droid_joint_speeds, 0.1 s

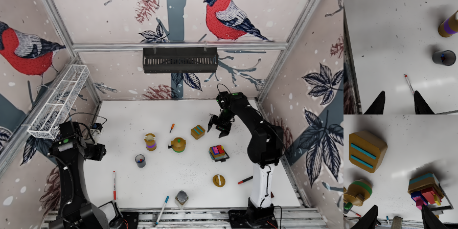R joints 12 122 112 -82 -16 35, 382 -179 119, -11 27 -96, -43 -88 -20, 59. L joints 27 67 65 -66 15 33, 243 374 192, 42 -7 -91, -17 -98 0, 40. Camera -119 49 883, 64 0 -77, -1 -100 -1

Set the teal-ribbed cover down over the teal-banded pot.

[0.20, 0.14, 0.26, 0.22, 0.27, -0.87, 0.13, 0.00, 0.00, 0.00, 0.00, 0.00, 0.00, 0.56]
